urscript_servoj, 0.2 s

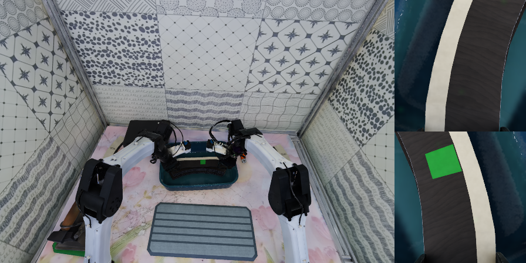R joints 18 132 117 -60 -17 -54, 470 -95 77, 13 37 -92, 96 -28 2, 55. L joints -18 120 98 -49 13 42, 446 122 77, 21 -33 -92, -88 -48 -3, 55. Camera -55 14 820, 69 1 -72, 4 -100 2
servoj([0.3070, 2.2964, 2.0464, -1.0478, -0.3042, -0.9444]) # right
rq_move(104) # right
servoj([-0.3095, 2.0971, 1.7134, -0.8512, 0.2262, 0.7264]) # left
rq_move(105) # left

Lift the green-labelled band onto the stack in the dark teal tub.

servoj([0.2993, 2.3177, 2.0184, -1.0264, -0.3319, -0.9434]) # right
rq_move(135) # right
servoj([-0.3030, 2.1313, 1.7006, -0.8428, 0.2582, 0.7213]) # left
rq_move(134) # left
